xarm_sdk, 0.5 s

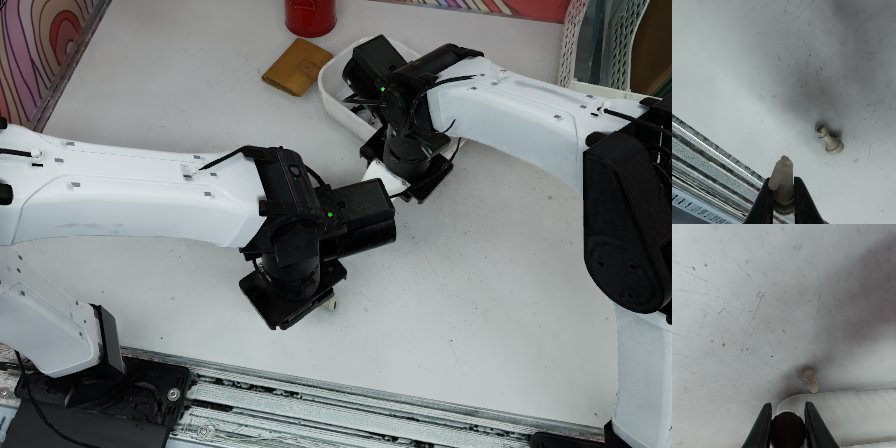R 316 -11 61, 18 2 -98, 52 85 11, 23. L 117 89 69, 0 1 -100, 74 -67 -1, 16. Camera -121 3 717, 48 8 -87, 17 -98 1
right.set_servo_cartesian([316.2, -11.3, 60.8, 173.6, 8.3, 147.6])
right.set_gripper_position(218)
left.set_servo_cartesian([117.2, 88.9, 68.6, -179.6, -0.3, 48.0])
left.set_gripper_position(150)

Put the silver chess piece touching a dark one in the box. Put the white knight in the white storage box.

right.set_servo_cartesian([313.4, -11.8, 75.7, 172.9, 8.6, 147.5])
right.set_gripper_position(0)
left.set_servo_cartesian([115.7, 91.4, 75.1, -179.7, -0.2, 48.0])
left.set_gripper_position(0)
